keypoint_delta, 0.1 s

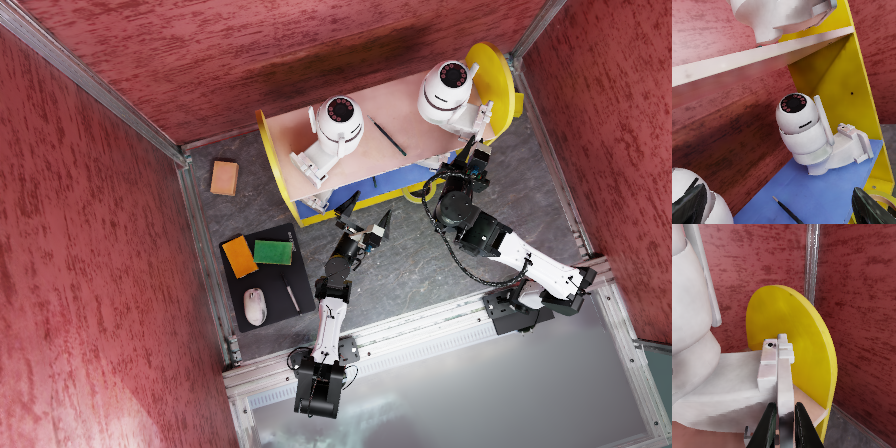R 288 853 300, 39 0 92, 92 -1 -39, 10. L 85 1022 201, 49 -15 86, 82 40 -40, 91. Camera 1328, 0 99 15, 100 0 0

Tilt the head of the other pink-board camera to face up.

R498503501510499495492498503 L500500500504502498496498502
